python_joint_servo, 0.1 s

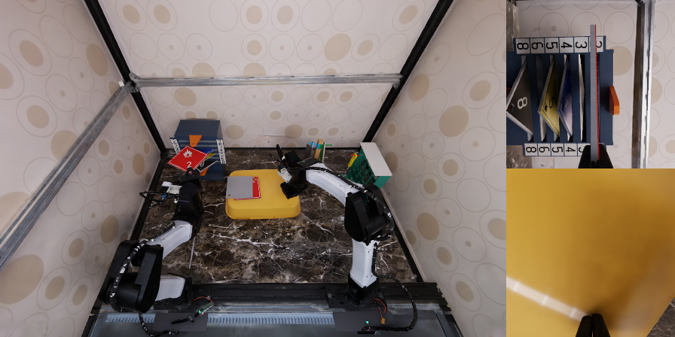R joints 27 115 93 -55 0 0, 387 -107 85, 19 10 -98, 45 -89 0, 0. L joints -11 77 30 46 -28 -89, 403 304 233, 96 28 -2, 2 -1 100, 5. Camera -123 54 879, 64 0 -77, -1 -100 -1
right.servo_j([0.479, 2.009, 1.627, -0.968, 0.006, 0.005])
right.gripper.move(0.000)
left.servo_j([-0.197, 1.338, 0.520, 0.811, -0.487, -1.556])
left.gripper.move(0.005)

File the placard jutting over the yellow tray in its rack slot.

right.servo_j([0.480, 2.030, 1.625, -0.982, 0.009, 0.006])
left.servo_j([-0.194, 1.396, 0.570, 0.841, -0.494, -1.566])
left.gripper.move(0.000)
